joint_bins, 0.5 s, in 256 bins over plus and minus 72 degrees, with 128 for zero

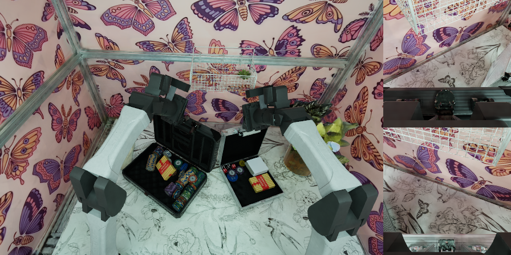R joints 15 110 115 -45 -5 -5, 486 -158 257, 72 29 -63, 38 -92 1, 40. L joints -19 114 128 -55 12 10, 472 118 281, 63 -43 -64, -55 -83 1, 19. Camera -82 47 822, 69 3 -72, 5 -100 2

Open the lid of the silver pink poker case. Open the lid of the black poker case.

128 127 139 124 127 127 132 128 128 128 128 128 128 0
